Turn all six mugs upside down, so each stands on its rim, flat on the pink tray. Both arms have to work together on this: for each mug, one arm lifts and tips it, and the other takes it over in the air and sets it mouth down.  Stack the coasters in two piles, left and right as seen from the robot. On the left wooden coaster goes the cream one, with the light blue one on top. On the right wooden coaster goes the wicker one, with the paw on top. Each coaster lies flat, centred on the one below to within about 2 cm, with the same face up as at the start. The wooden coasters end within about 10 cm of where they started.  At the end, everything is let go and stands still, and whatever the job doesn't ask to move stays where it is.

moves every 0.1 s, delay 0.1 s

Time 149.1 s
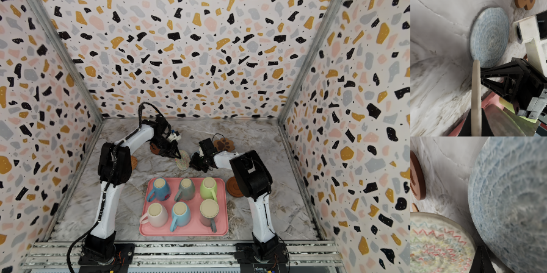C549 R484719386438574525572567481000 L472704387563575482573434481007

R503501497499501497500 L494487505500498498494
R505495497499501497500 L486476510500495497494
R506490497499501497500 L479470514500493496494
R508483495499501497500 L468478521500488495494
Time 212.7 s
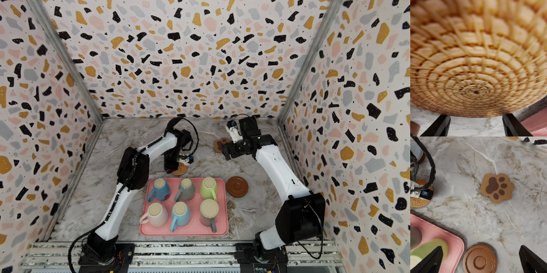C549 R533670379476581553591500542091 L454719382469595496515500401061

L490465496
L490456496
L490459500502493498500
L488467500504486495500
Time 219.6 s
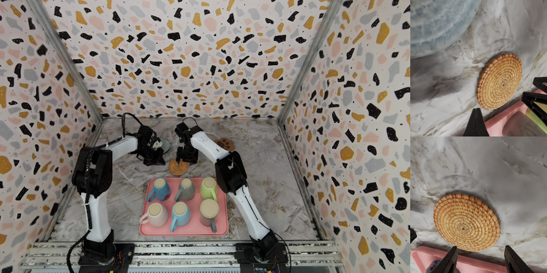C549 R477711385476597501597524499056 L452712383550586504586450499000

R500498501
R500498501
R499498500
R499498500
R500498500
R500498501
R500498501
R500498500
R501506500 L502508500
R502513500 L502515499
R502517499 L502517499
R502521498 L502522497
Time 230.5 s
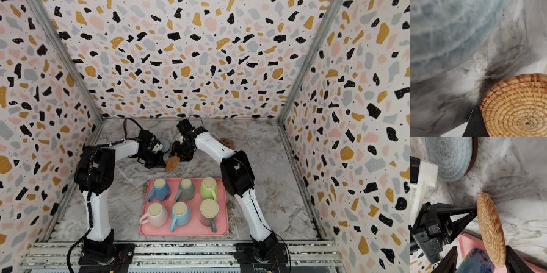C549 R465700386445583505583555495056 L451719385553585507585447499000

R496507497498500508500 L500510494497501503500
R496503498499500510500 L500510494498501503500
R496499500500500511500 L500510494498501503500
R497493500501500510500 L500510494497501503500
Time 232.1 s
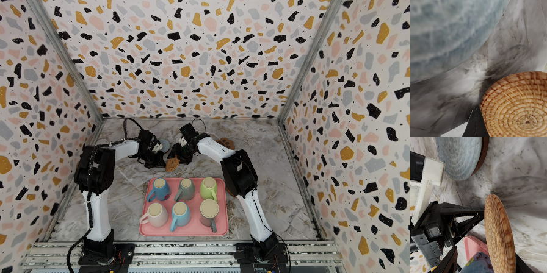C549 R462703385434575505575566496056 L451719385553585507585447499000

R501504499 L500510494498501503500
R501504499 L500510494497501503500
R500503500 L500510494498501503500
R500502500 L500510494498501503500
R500502500 L500510494497501503500
R500502500 L500510494498501503500
R500502500500500499460 L500510494498501503500
R500502500500500499460 L500510494497501503500
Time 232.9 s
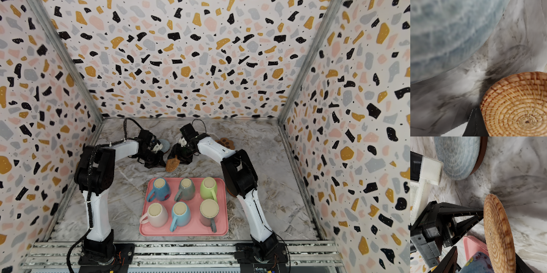C549 R462703385434575505575566496047 L451719385553585507585447499000

R500502500500500499462 L500510494498501503500
R500502500500500500483 L500510494498501503500
R499501501500499500493 L500510494497501503500
R493498500501498502495 L500510494497501503500
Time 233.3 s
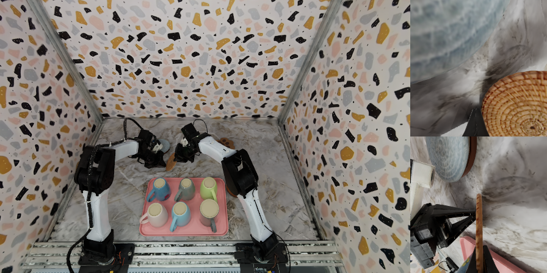C549 R465704385436577505576564493005 L451719385552585507585447499000

R494498499501498502495 L500510494498501503500
R495499500501499502495 L500510494498501503500
R497484500 L499504494497501503500
R499469500 L497499494497501503500
R500455500 L496493494498501503500
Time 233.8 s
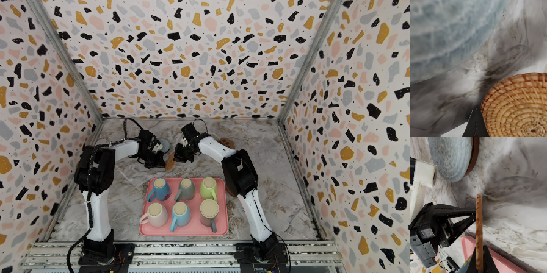C549 R464702386435576505576565494005 L451719385552585507585447499000

R503461499 L496493494498501503500
R510461494 L494487494498501503500
R518460489497500497495 L492480495498501503500
R521451489498500497495 L489473495498501503500
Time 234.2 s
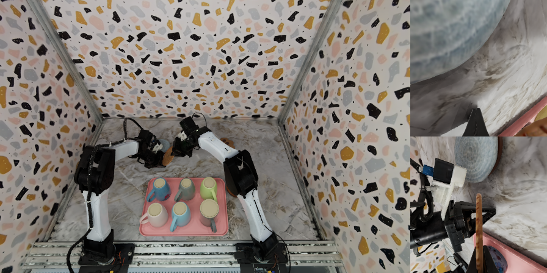C549 R462693386434575505574567495005 L451719385552585507585448500000

R518454490 L491473497
R529458488 L491466501
R540464485498501499495 L490459506505501499500
R549467484498502499495 L488452509506501498500
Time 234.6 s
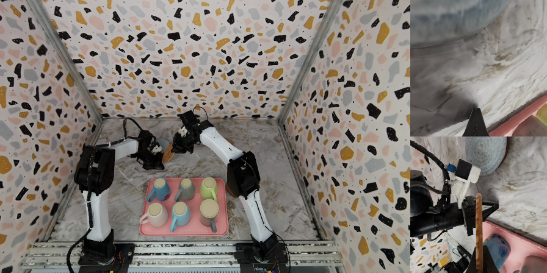C549 R465683384434575504575567497005 L449719381549587499587451503000

R541476487498502499495 L490454510507501498500
R541481484 L491447508512503500500
R541485481497500499495 L493442506516505502500
R547486477496500499495 L492437505519507503500
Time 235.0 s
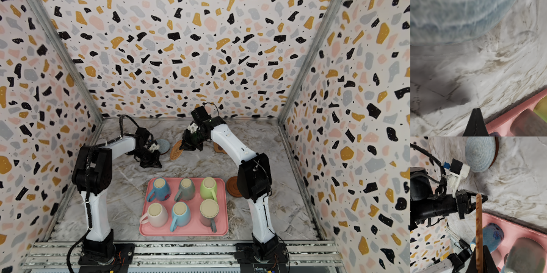C549 R476675382433574505574567495005 L446714381548588500588452502000

R540486483 L494444505517506503500
R541485483498501501495 L493448502516506504500
R542487479498501502495 L493450500516506505500
R548489476497501502495 L492446499518507506500
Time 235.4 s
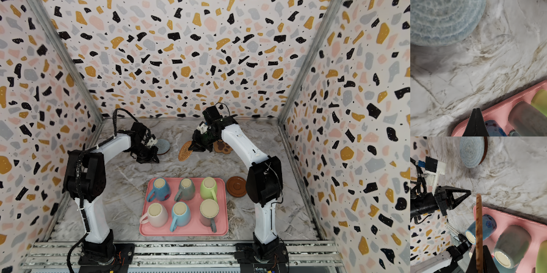C549 R487672378432574504573568493005 L445705382545589508589456492000

R539490481 L493450500516506504500
R538490481499501503495 L493450498516506505540
R539494478498500503495 L493451497516507505540
R545496473497501504495 L492447496517507506540
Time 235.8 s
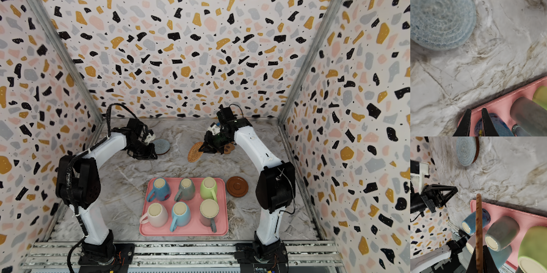C549 R498670374430572506571570491005 L442696382540590516591462484026

R537494480498501503495 L494451497516506505540
R536496478499501504495 L493449498517506505540
R536498476499501505495 L493448498517506506526
R542502472498501505495 L492444497519507507510
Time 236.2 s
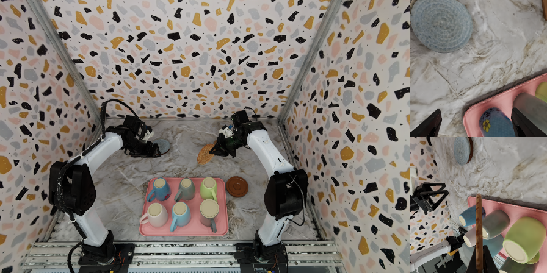C549 R510669371428569508568572489005 L440689381536590523592469476085

R535499479499501504495 L493447498517506505500
R534500478499501505495 L493443499519506506500
R534504475499501506495 L492441500519506506500
R539507470498502507495 L492436500521506507500
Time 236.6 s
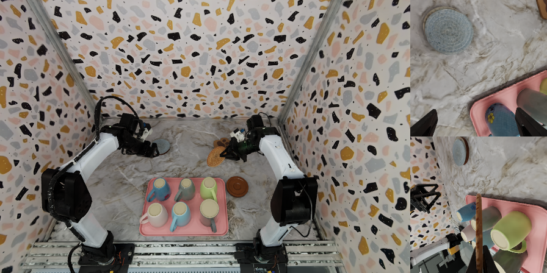C549 R521669368425566512564576488005 L438683380532590529592478469091

R532504475499502506495 L494440500519505505500
R529504476500501506495 L493439499520505506500
R530507474501501507495 L492439498520505507500
R535511471500502508495 L490435497521505508500
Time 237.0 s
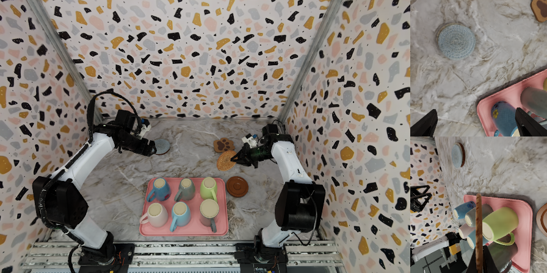C549 R533672364423562517560579487005 L437674379527589537592487463091

R528509475499502507495 L492440497519504506500
R519515477500501507495 L494449498516503503500
R513523478500500507495 L496460498513502501500
R514531478499501507495 L497466499511502500500
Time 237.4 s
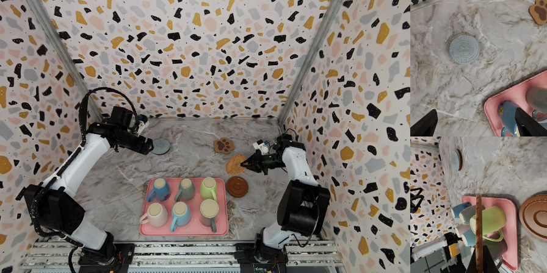C549 R543677360421558522556582487005 L435667379523587544591496459091

R513523484500502505495 L498466499510501500500
R505522489500500504495 L498466499510501499500
R499522492499499504495 L499468499510501499500
R497524491497500505495 L499477499507501499500
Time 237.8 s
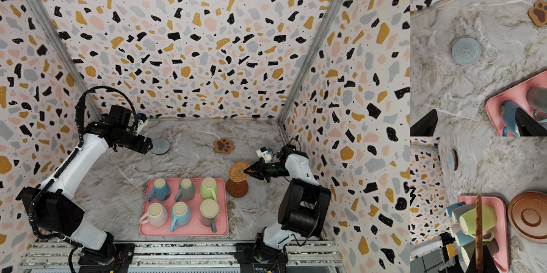C549 R547684357421556524555583489005 L435663379523585547591498458091

R498523491496500505495 L500489500503501499500
R498518491496501504495 L501500502
R499515492496501504495 L501506502
R499513491495501504495 L501506501
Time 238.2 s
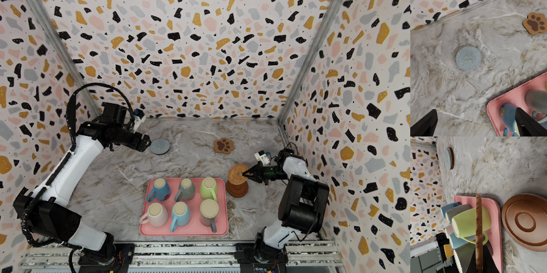C549 R547690357420555525555583491005 L435657379524582552590500457091

R499513490494501504495 L502506501
R498513489494501504495 L502506501
R498514488494501505495 L501506501
R498511489494501505495 L501505501
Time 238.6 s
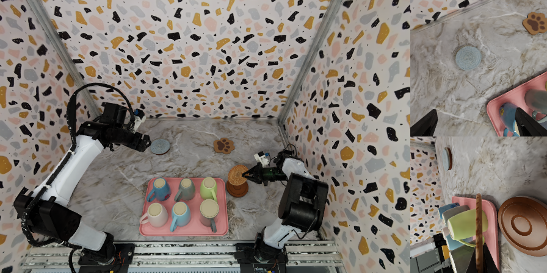C549 R547693358420555525555583492005 L435657379524582552590500457091

R498508489494501505495 L501503500
R498505489494501504495
R498503488494501504495
R497503487493501505495
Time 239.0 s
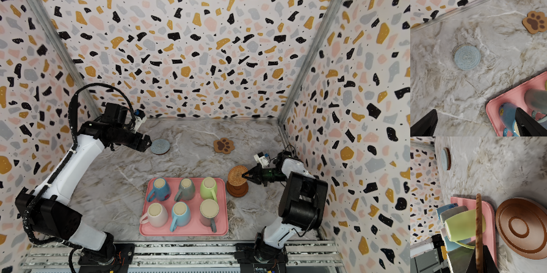C549 R547694358420555525555583492005 L435658379525582551590500457091

R497503487493501505495
R497503488493501504495
R498502491495501503495
R498501495497500502495
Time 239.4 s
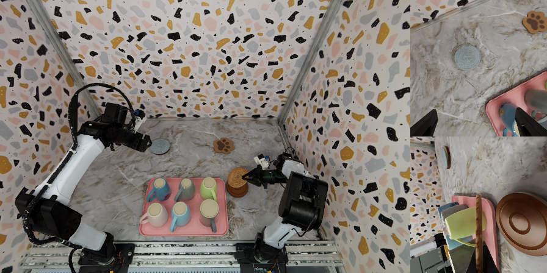C549 R547695356419554524553584489005 L435658379525582551590499457091

R499500498
hold
hold
hold
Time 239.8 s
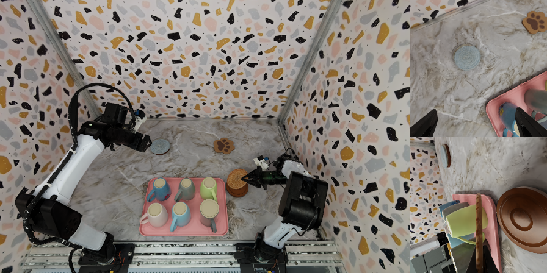C549 R546696355418553522551585486005 L435658379525582551590499457091

hold
R502514497499501500495
R504528493497501501495
R504528493497501501495
R503525497
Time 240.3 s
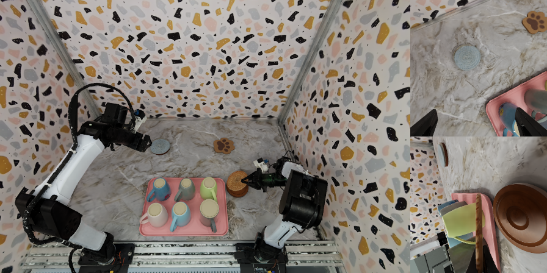C549 R546700353417552521549585483005 L435658379525582551590499457091

R502519502503500498495
R502516503503500497495
R502515502502500498495
R502510503502500498540
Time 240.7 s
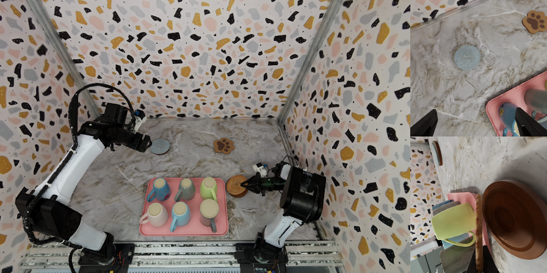C549 R547705352417552521549585482005 L435658379525582551590499457091

R502507502502500498540
R502505501502500498539
R501504500501500498512
R501503500501500498507
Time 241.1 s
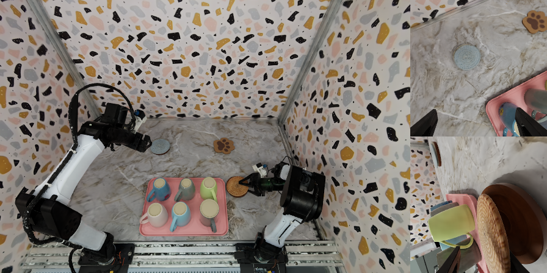C549 R547707352417552522549585483051 L435658379525582551590499457091

R501503500
R501502500
R501502500
R505500501501500493500
